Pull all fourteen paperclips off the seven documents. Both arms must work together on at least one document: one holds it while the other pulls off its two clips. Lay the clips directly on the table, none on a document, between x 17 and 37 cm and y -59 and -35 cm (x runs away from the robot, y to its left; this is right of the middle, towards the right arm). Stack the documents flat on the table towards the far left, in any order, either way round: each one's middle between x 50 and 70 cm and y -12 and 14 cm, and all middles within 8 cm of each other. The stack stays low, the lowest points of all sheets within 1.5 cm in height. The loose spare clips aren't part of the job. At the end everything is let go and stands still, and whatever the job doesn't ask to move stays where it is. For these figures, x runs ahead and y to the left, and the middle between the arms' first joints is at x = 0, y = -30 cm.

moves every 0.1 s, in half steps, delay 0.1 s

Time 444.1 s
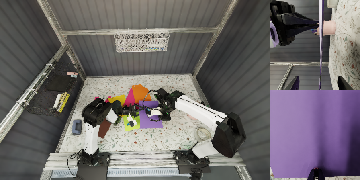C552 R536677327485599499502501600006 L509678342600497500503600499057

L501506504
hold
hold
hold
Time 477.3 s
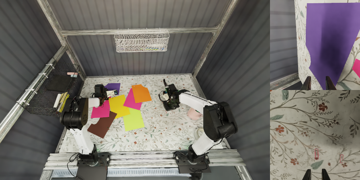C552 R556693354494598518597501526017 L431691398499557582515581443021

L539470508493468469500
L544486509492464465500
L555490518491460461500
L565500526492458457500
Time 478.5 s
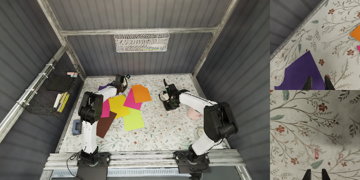C552 R556692354494598518597501526017 L466686412498566575578548460020

L559522517486454458500
L559522517486454458500
L561524517485454459500
L556526514485456461500
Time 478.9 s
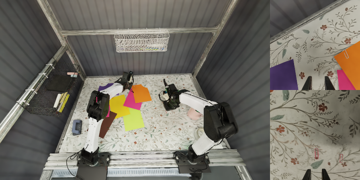C552 R556692354494598518597501526017 L478687418500569572593527474020

L534526503486464473500
L522534498486470479500
L516538498488474485500
L516536504490476486500
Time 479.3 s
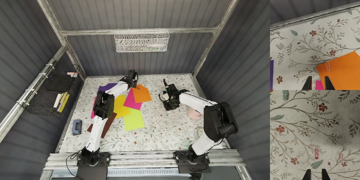C552 R556692354494598518597501526017 L486689421502572569599510487020

L510532497492482492500
L505530495493486496500
L501528496496488499500
L502524501498490499500
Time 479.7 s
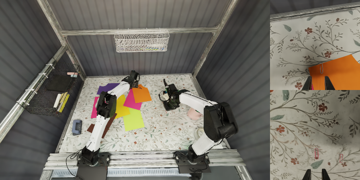C552 R556692354494598518597501526017 L489692421502574567600504494020

L504526501498490501500
L505524503498490501500
L505522503498490501500
L502522501498492501500
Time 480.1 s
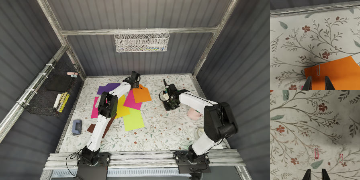C552 R556692354494598518597501526017 L491695422502574567600501496020

L498518499499492502500
L493516498497494503500
L493512498499494504500
L493510498499494504500
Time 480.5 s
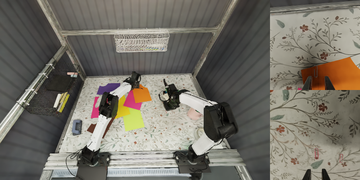C552 R556692354494598518597501526017 L492696422502574567600500497020

L493510498499494504500
L493510498499496504500
L495510497497496505500
L495508497
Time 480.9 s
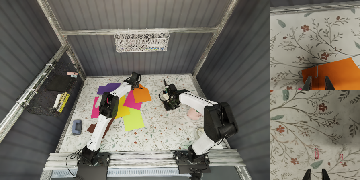C552 R556692354494598518597501526017 L491697422500574567600501499020

L498506499
hold
hold
hold
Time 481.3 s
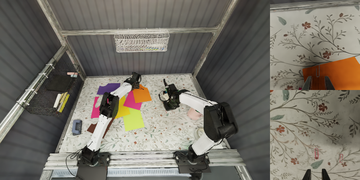C552 R556692354494598518597501526017 L491698422498575566600502500020

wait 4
L499512504
L496522509500502500500
L497524511
L498516509
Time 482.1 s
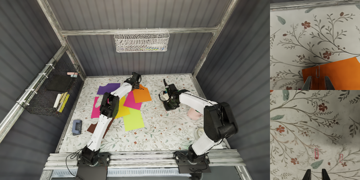C552 R556692354494598518597501526017 L491700422498576565600503500020

L503500510
L503494510505504496500
L503496510505504496500
L502504508503504497500
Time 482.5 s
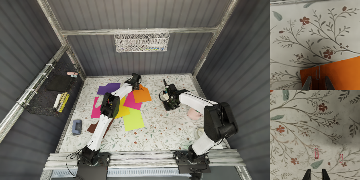C552 R556692354494598518597501526017 L491702422498576565600503500020

L501512504
L501518502
L500524500
L498528499
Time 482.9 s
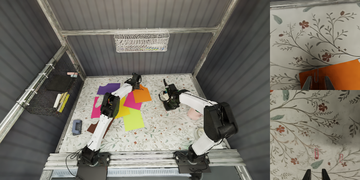C552 R556692354494598518597501526017 L492701423499575567600502500020

L498530499
L498526499
L498524499
L497524497
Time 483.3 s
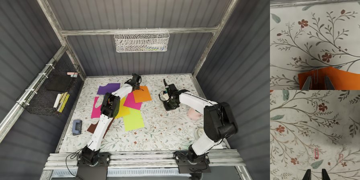C552 R556692354494598518597501526017 L492703423499574567600502500020

L497522497
L497522497
L496524495
L496522495
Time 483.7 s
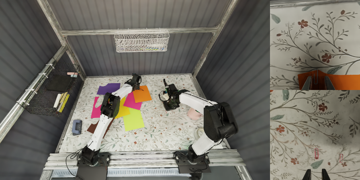C552 R556692354494598518597501526017 L492703424499574567600502500020

L496522495
L496522493
L493522491
L493520491494500502500
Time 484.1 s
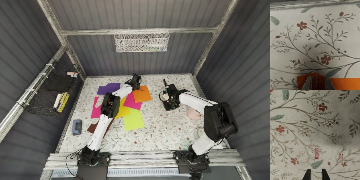C552 R556692354494598518597501526017 L492703424500573568600501499020

L493520491494500502500
L493520489494500502500
L493520489492500502500
L492520488492500502500
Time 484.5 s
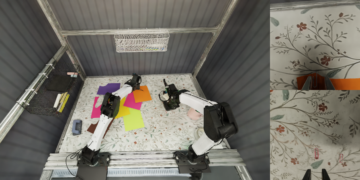C552 R556692354494598518597501526017 L492703425500572569600501499020

L492520488492500502500
L492508488492500502500
L491496488492500502500
L487496489492500502500
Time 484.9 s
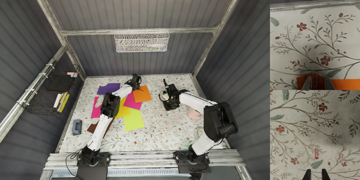C552 R556692354494598518597501526017 L492703425500572569600501499020

L484496488492500502500
L485500490492500502500
L485504490492500502500
L485508490493498504500
L484516488493498504500
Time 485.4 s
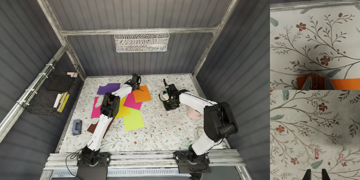C552 R556692354494598518597501526017 L492703425501572569600500498020

L484518488493498504500
L484522488493498504500
L484524488491498505500
L484524488491498505500
L484524488491498505500
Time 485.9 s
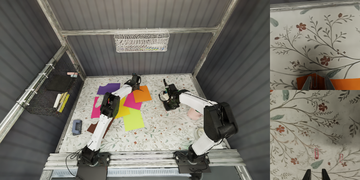C552 R556692354494598518597501526017 L492703425501572569600500498020

L484524488491498505495
L484526488491498505495
L484526488491498505493
L488524487491498505494
L488522487491498505495
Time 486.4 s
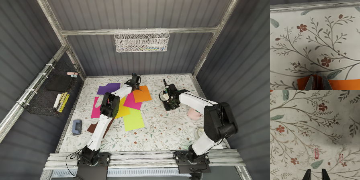C552 R556692354494598518597501526017 L492703425502571570600500498012

L490522486491498505500
L492522486490500503500
L494522485490500503500
L494522485490500503500
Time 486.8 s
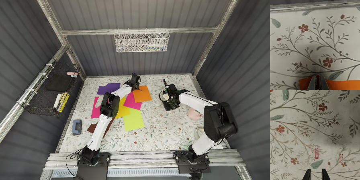C552 R556692354494598518597501526017 L491703425501571570600500498008

L494522485491500505500
L494520485491500505495
L494518485491500505495
L494518487493500504495
L494518487493500504495
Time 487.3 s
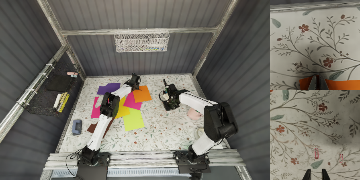C552 R556692354494598518597501526017 L491703425501571570600500498006

L494518487493500504495
L494518487492500502506
L494518487493500504500
L494518487493500504500
L494518487492500502500
L494518487493500504500
L494518487493500504500
L494518487493500504500
L494518487493500504500
L494518487493500504500
L494518487493500504500
L494504487492500502500
L494488487493500504500
L496462485493500504500
L495436483493500504500
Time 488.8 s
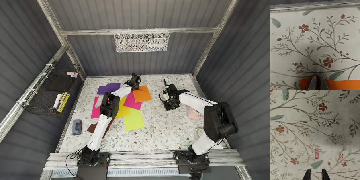C552 R556692354494598518597501526017 L491703425501572570600500498006

L501420475494502502500
L507404473498506501500
L520406468503516497500
L532408466513524494500
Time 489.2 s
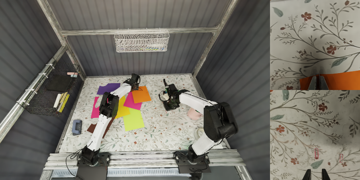C552 R556692354494598518597501526017 L489703420499579562600504497006

L540416472519528493500
L546424485522528490500
L551438503526522489500
L551450511526516489500
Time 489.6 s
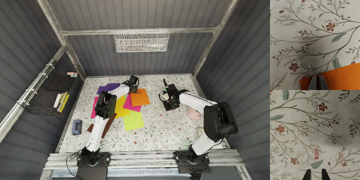C552 R556692354494598518597501526017 L488702411503581559599505489006

L551454513522514488500
L551462513520512488500
L551468513518512489500
L549474513518512489500
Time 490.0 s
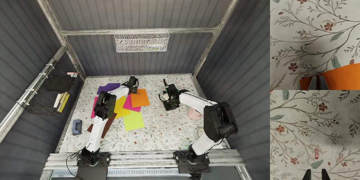C552 R556692354494598518597501526017 L488703411504579561599505487006

L551478511516510489500
L551484511516510489500
L549490512514510490500
L549496512514510490500
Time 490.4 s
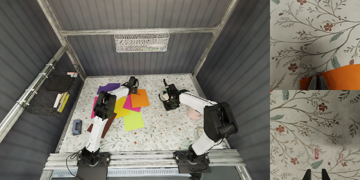C552 R556692354494598518597501526017 L488703411504578562599505487006

L548496510512510491500
L548496508510510491500
L548498508510510491500
L548496508510510491500
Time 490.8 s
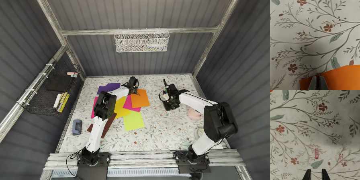C552 R556692354494598518597501526017 L488703411504577563599505487006

L548496508510510491500
L548496508510510491500
L548496508510510491500
L548496508510510491500
L548496508510510491500
L548496508510510491500
L548496508510510491500
L548496508510510491500
L548496508510510491500
L500500500500500500500
hold
L505498503
L510498499
L510498499
L510498499
L510498499
L510498499
L510498499
L510486499
L510474499503502497500
L510458499505502496500
L510442499509502493500
L510426499510502491500
L511412503513502488500
L513414511516502489500
L515414519518500489500
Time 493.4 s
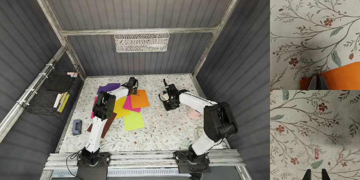C552 R556692354494598518597501526017 L487702409505579561599505486006

L517414524520500490500
L518414526522500490500
L518414526522500490500
L518414526522500490500
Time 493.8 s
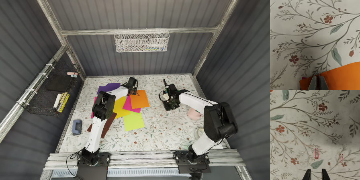C552 R556692354494598518597501526017 L487702408505580560599504486006

L518416528522500490500
L519422530522500490500
L519434530520500490500
L516448529518500491500
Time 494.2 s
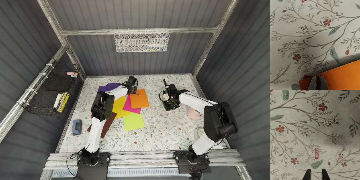C552 R556692354494598518597501526017 L487698408506579561599504486006

L513466523515500494500
L509478518511500495500
L506484513507498496500
L502490508
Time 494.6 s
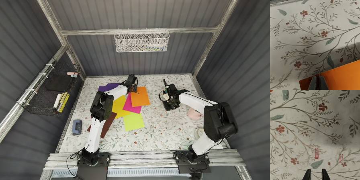C552 R556692354494598518597501526017 L488694410508575565599502486006

L501494504
hold
hold
hold
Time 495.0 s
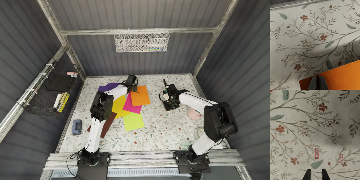C552 R556692354494598518597501526017 L489692411509574567599501486006

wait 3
L519504501499504502500
L540506503499506502500
L555516504499510502500
L559544496495510504500
L536578488486508508500
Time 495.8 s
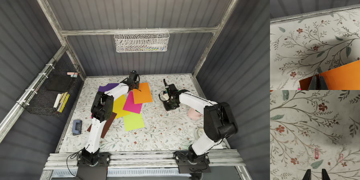C552 R556692354494598518597501526017 L495684414513569571599499484006

L515604486482504509500
L500606485482502509500
L499592488486502508500
L497588488488502508500
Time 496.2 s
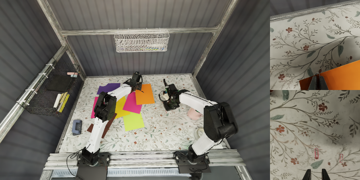C552 R556692354494598518597501526017 L499688413514571569598499481006

L497588490489502507500
L495592491489500507500
L494596487488500508500
L492598488488500508500
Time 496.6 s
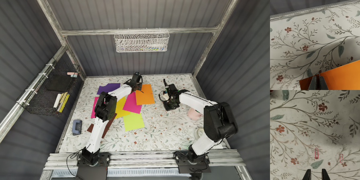C552 R556692354494598518597501526017 L500689414514570570598499481006

L492598486488500508500
L492594488488500508500
L492588488488500508500
L492584488488500508500
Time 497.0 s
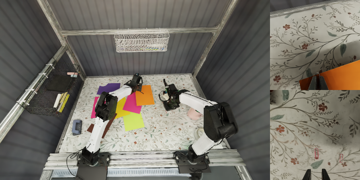C552 R556692354494598518597501526017 L499692414514570570598499481006

L492578488488502508500
L492576488489502507500
L494576485489502507500
L496576485488502508500
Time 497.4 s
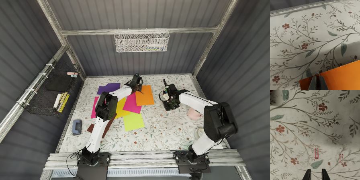C552 R556692354494598518597501526017 L500693414514570570598499481006

L494570485487500506500
L495548489491500505500
L496518493
L499496498
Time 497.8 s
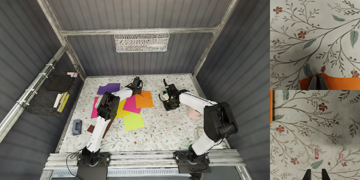C552 R556692354494598518597501526017 L499703412512574566598501481006

L499496498
L499496498
L499496498
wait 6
R492500508500490500500 L499498498500500500514
R484500519499478498500 L499496498500500500512
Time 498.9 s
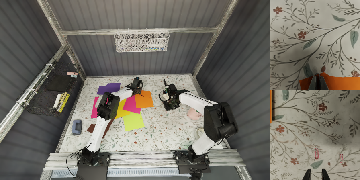C552 R556692354494598518597501526017 L498703412511574566598501482008

R474500532499464498500 L501498498500502500507
R464494543502454499500 L504496499
R460490542500450500500 L503466495
R458490534500446500500 L504438493
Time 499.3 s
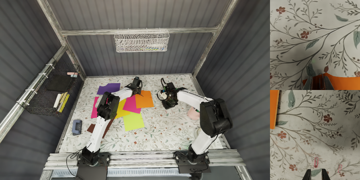C552 R554694359493598517592500539017 L498703412510574566598502482018

R465492522498456501500 L502430491
R464494520496454501500 L497414490509506504500
R461496523496450499500 L491404490519512509500
R455496531496444499500 L481418484528522517505
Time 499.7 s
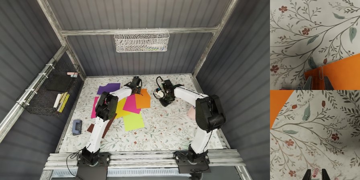C552 R550693365490598516582499557017 L497698409511577563598503480018

R453496532496442499500 L476432488538528525505
R454494529496440499500 L472442495543530528505
R455496527494440500500 L472442505547530529500
R454496523494440500500 L472434512552532529500
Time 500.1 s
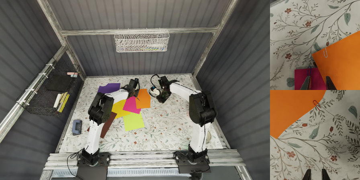C552 R544693372488598514566498575017 L492695400511573567593516467023

R456498520492440500500 L475424515555532528500
R455498518492440500500 L469418517557532528505
R455498518491440498500 L468418519557532526505
R457500518491440498500 L467418515557532526505
